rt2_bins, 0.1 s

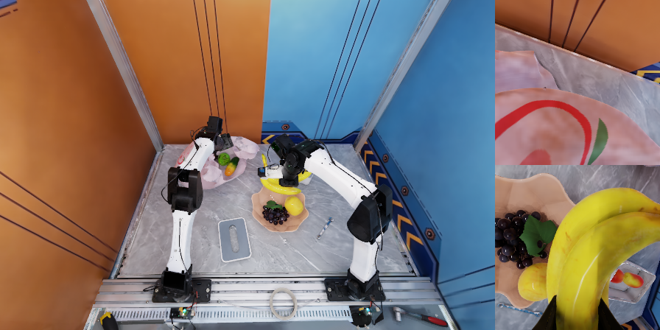R 360 -76 190, 29 5 -96, 96 -4 29, 33. L 609 199 144, 63 -10 -77, 21 -93 29, 80. Camera -142 78 876, 65 -1 -76, -1 -100 0

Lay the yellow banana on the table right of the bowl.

0 128 127 128 128 128 128 181 128 128 128 128 128 128 41
